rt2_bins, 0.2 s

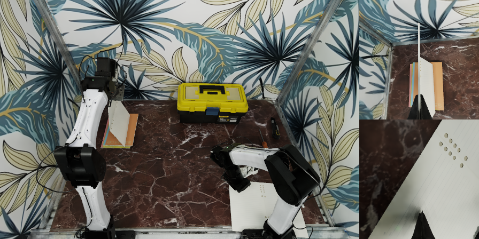R 195 -229 17, -18 -37 -91, -83 -45 34, 0. L 514 317 286, 64 17 -75, 2 -98 -21, 2. Camera -116 48 897, 62 -2 -78, -1 -100 1

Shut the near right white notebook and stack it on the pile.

0 136 139 127 128 128 128 255 128 144 112 134 127 128 255
